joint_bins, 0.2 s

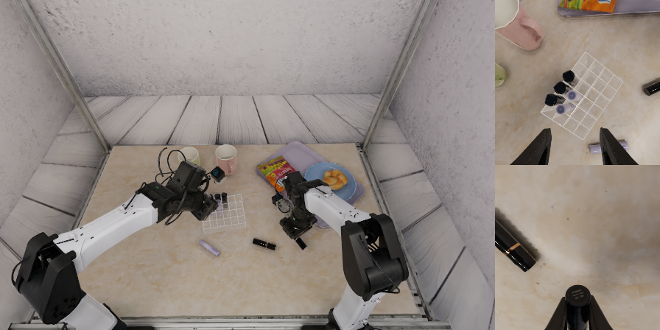R joints 18 98 66 -56 -2 -17, 289 -208 63, 3 5 -100, 56 -83 -3, 19. L joints -36 92 73 -35 -1 10, 345 62 168, 50 -33 -80, -69 -72 -13, 46. Camera -129 -57 884, 66 0 -75, 0 -100 0

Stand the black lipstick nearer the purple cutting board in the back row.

140 153 173 84 87 174 16 107 103 126 105 116 157 126
